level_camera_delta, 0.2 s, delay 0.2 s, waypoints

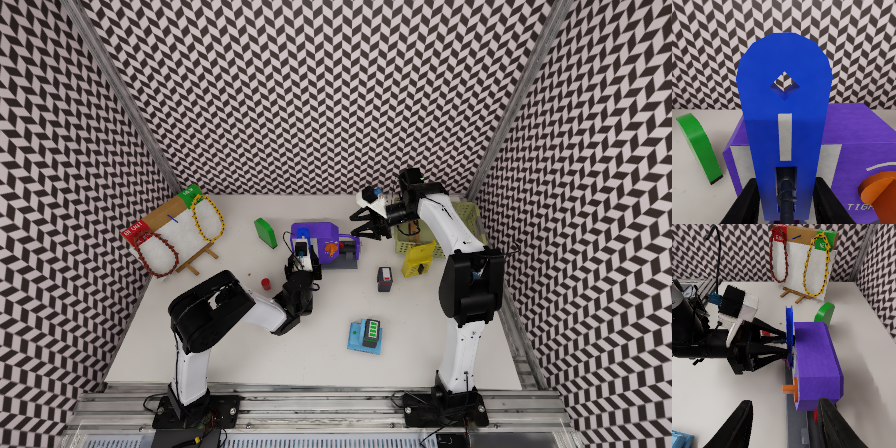R 50 640 515, -92 40 -1, -1 0 100, 48. L -97 749 510, -3 7 100, 100 1 3, 35. Camera 878, 0 78 63, 100 0 0

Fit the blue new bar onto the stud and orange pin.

R500500500499500500500 L500500505500501500515
